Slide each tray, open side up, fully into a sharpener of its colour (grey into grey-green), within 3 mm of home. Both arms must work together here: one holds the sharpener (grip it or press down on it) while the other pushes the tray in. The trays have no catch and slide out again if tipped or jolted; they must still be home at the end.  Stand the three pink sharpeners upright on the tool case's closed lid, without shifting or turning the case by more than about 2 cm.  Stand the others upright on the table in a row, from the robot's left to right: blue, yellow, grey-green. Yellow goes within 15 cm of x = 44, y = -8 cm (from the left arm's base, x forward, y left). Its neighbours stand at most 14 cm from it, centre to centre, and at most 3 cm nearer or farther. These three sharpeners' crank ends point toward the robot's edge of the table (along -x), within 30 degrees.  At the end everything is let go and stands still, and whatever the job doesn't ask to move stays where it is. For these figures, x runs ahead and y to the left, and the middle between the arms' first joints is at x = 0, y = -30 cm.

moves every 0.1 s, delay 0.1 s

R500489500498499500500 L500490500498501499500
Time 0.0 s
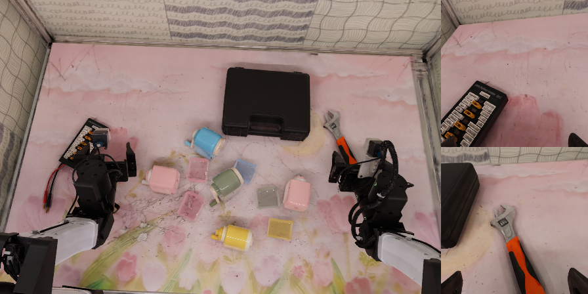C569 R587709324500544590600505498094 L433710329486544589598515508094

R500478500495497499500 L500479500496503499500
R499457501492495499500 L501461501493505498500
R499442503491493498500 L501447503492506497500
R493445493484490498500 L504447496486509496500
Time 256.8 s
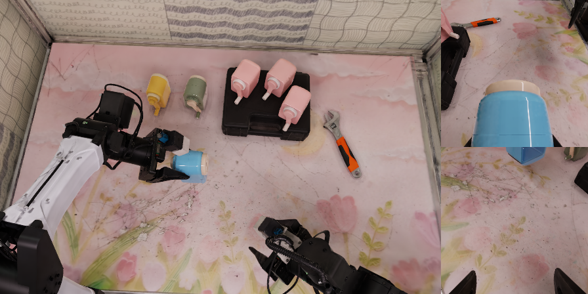C569 R526692270440563548562499578069 L486687310585553495497497400056

R500500500 L477491529505482496490
L470490534506479496490
L469489538506478497490
L473490532506482498490
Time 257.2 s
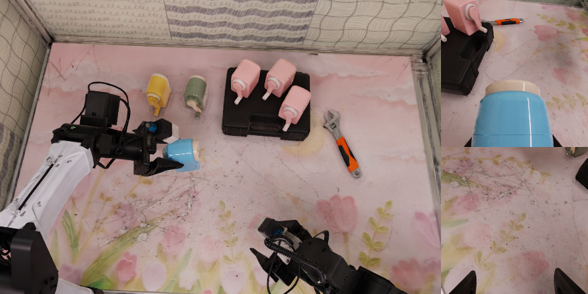C569 R526692270440564548562499578069 L480687317586551510514495401056

R499498501 L469489536507479499490
L466491538507477500490
L469492533507480501490
R499498501 L464491539507477502490
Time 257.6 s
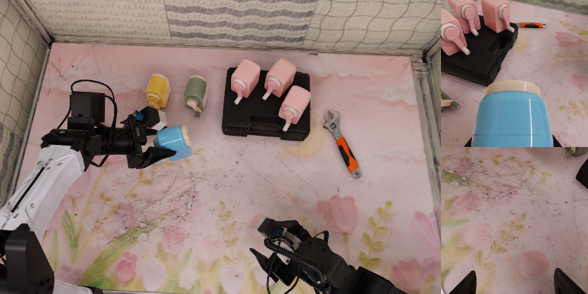C569 R526692270440564548562499579069 L474687324584549523530493405056

R499498501 L462490542508475503490
R499498501 L466491535507478503490
R499498501 L462490538508476503490
R499498501 L459489541508474503490
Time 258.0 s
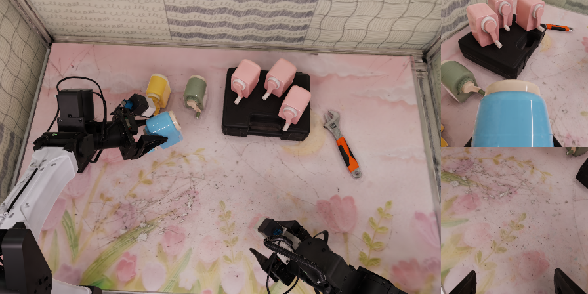C569 R526692270440564548562499579069 L469687331580550535544493410056

R499498500 L463488536508478503490
R499498501 L459488540508476504490
R499498501 L456489543507473504490
R499498500 L461489538508477504490
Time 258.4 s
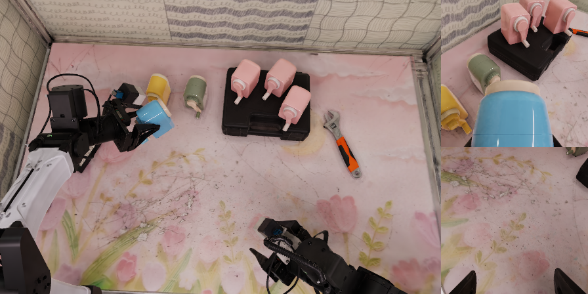C569 R526692270440564548562499579069 L462687339571551549560493420056

R499498500 L457490542507475505490
R499498500 L453490546507472505490
R499498501 L458490541507476505490
R499498501 L453488544508474505490
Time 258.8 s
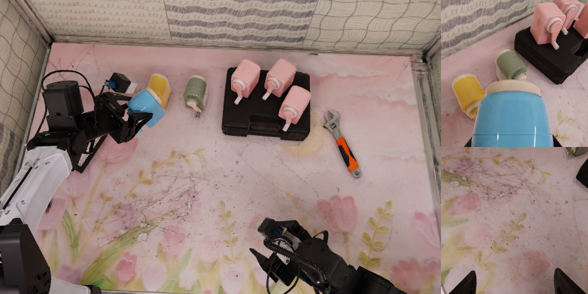C569 R526692270440564548562499579069 L456688346561553559573493432056

L449486547508472505490
L454485543509475504490
L451487545508473505490
L448489545508471505490
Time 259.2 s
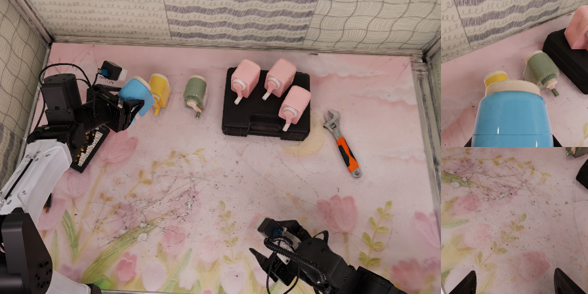C569 R526692270440564548562499579069 L451689352550555566582493443056

L453487541508475505490
L451493541508474505490
L449498541507473506490
L452497539507475506490
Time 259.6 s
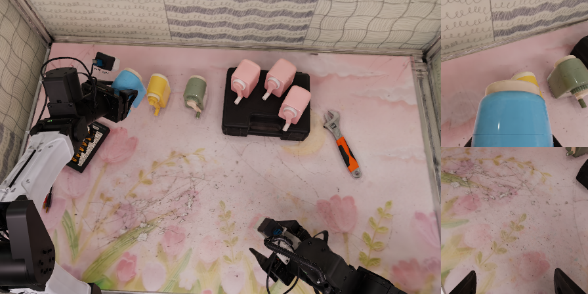C569 R526692270440564548562499579069 L444693361536559572591494460056

L457507533506479506490
L462513527505483506490
L466512524506486506490
L469513521506488506490
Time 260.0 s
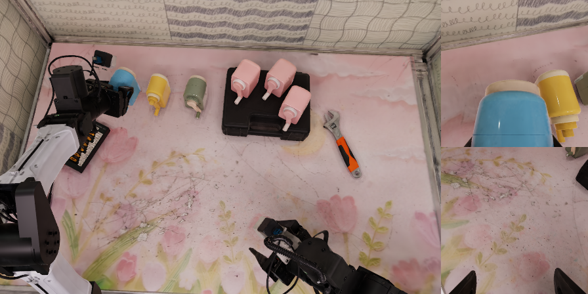C569 R526692270440564548562499579069 L439703365526565572595494470056

L471508520507489506490
L473504519508491505490
L474500518509491505490
L475500517509492505490
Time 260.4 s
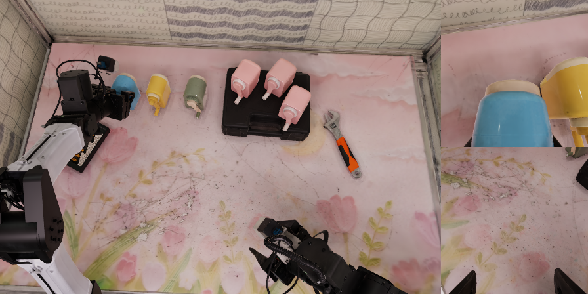C569 R526692270440564548562499579069 L438709366524567570596495472056

L475499516509492505490
L476501514508492505490
L476502513508492505490
L476500512507492505490
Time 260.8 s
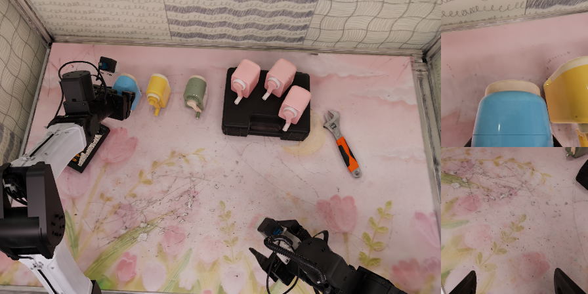C569 R526692270440564548562499579069 L438711367524566571596495472056

L476500512508492504490
L476501512508492504490
L476502512508492504490
L476501512507492504490
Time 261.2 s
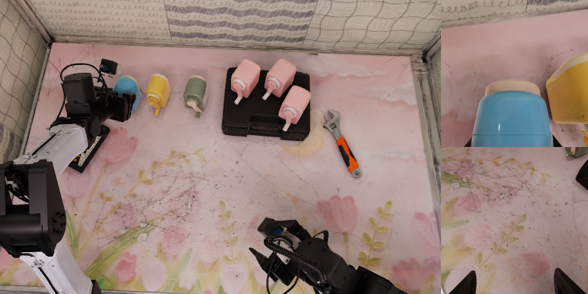C569 R526692270440564548562499579069 L438714367524566571596495472056

L476498512508492504490
L476496511507492504490
L477496511507492504490
L477495510507492504490
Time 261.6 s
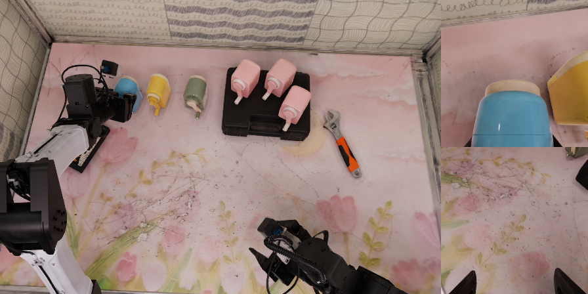C569 R526692270440564548562499579069 L438714367524566572596496472056

L476495510507492504490
L478495509506493504490
L483495508505494503490
L491495507504497502490
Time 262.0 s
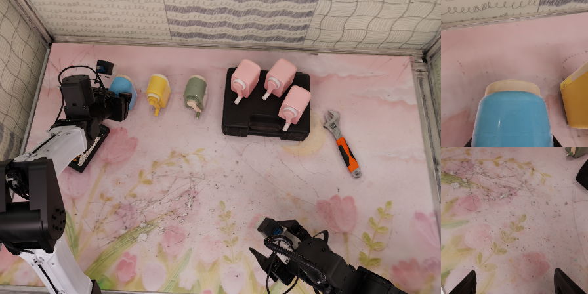C569 R526692270440564548562499579069 L434714369518564574597499477056

L498495505503499501490
L501496503
L502497502
L502498501
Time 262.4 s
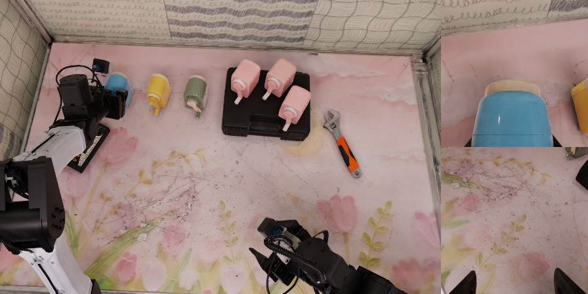C569 R526692270440564548562499579069 L432714370516562577598501480056

L503499500
L502499500
L502499500
hold
L502499500
hold
L501502500
L501505500
L501507500
L501510500
L501509499
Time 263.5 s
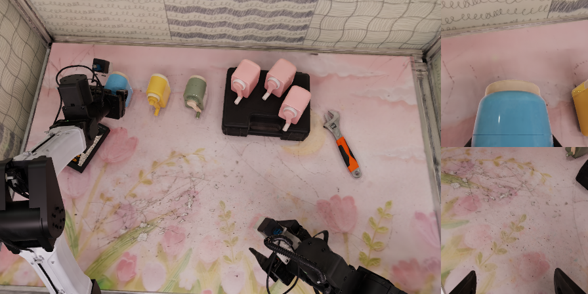C569 R526692270440564548562499579069 L432714370515562577598501480056

L501507499
L501504499
L501504499
L501505499
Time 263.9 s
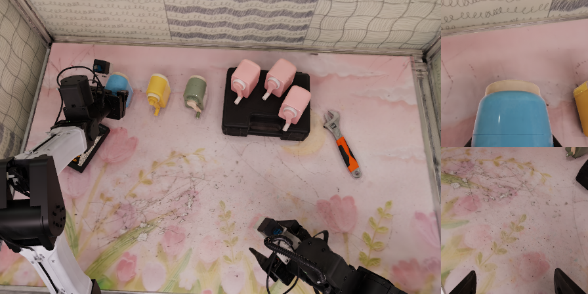C569 R526692270440564548562499579069 L432715370515562577598501480056

L501504498
L501503498500501500523
L501501498499501500523
L501498498499501500521
L501495497
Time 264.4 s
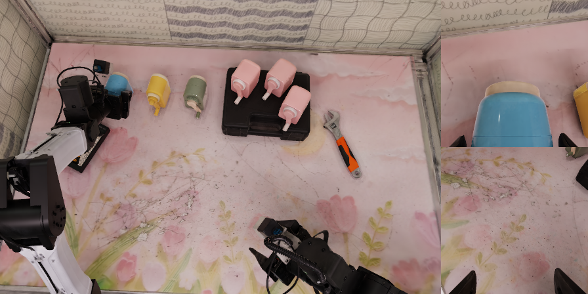C569 R526692270440564548562499579069 L432715371516561578598501479077

L501482496
L501468495
L501447493
L500424494
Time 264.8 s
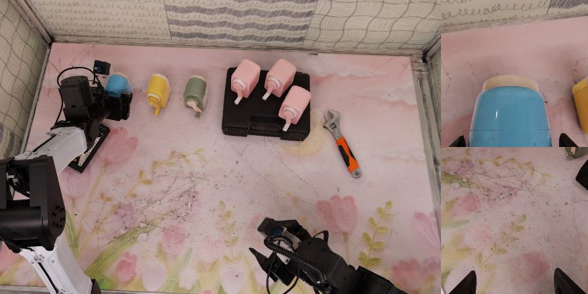C569 R526692270440564548562499579069 L432713369516564575598500479078

L500428483
L502447471
L503474462497500500500
L503495466494500499500
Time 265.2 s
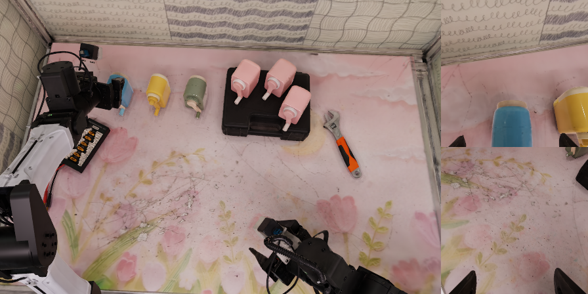C569 R526692270440564548562499579069 L432692365516558580598502479078

L502501470494500499500
L501498474496500500500
L500492476
L499487480
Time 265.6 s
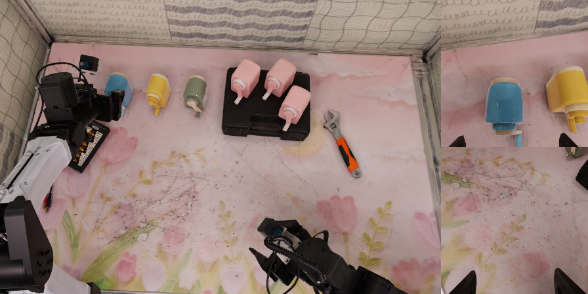C569 R526692270440564548562499579069 L433695359516561577598500479078

L499487483
L499491485
L499493484
L498493484
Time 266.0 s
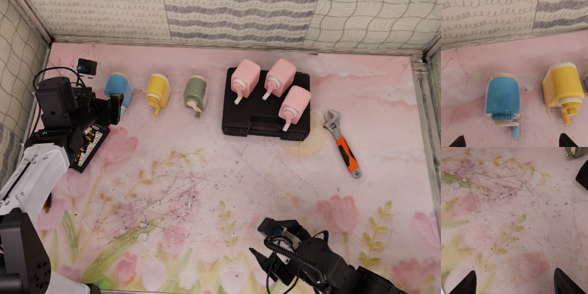C569 R526692270440564548562499579069 L433693356516561578598501479078

L498492483
L498491485
L498493488
L498494490
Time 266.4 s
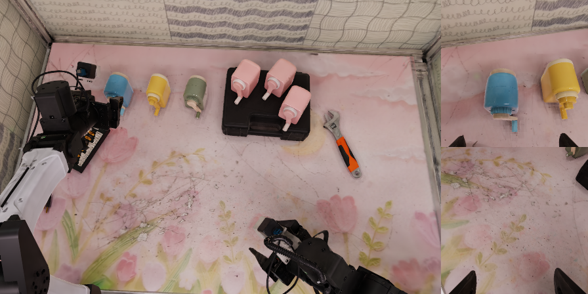C569 R526692270440564548562499579069 L433692354516560578598501479078

L498495491
L498495491
L498495491
L498496493
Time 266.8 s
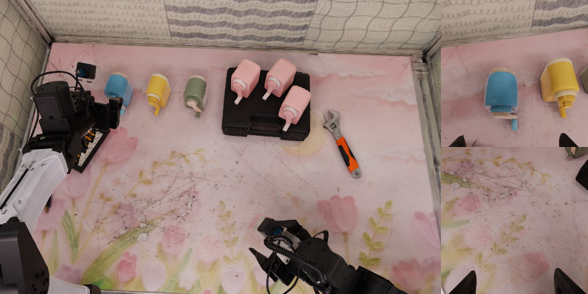C569 R526692270440564548562499579069 L433692353516561578598500479078

L499497495
L500501497
L500503499
hold
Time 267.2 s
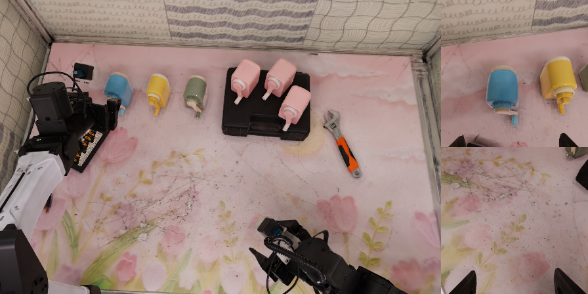C569 R526692270440564548562499579069 L433691351516562577598500479078

hold
hold
hold
hold
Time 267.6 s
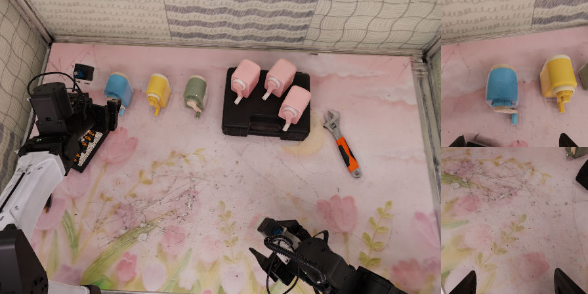C569 R526692270440564548562499579069 L433691351516562577598501479078

hold
hold
hold
hold
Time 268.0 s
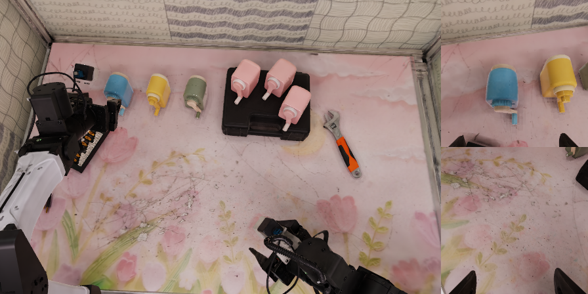C569 R526692270440564548562499579069 L433691351516562577598501479078

hold
hold
hold
hold
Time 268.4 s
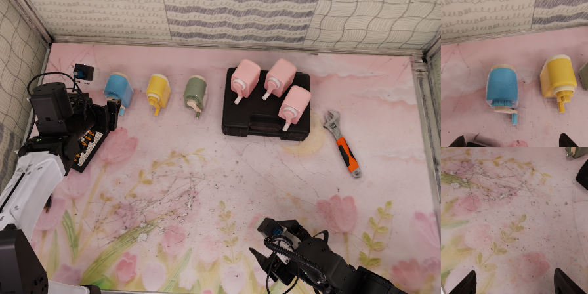C569 R526692270440564548562499579069 L433691351516562577598501479078

done
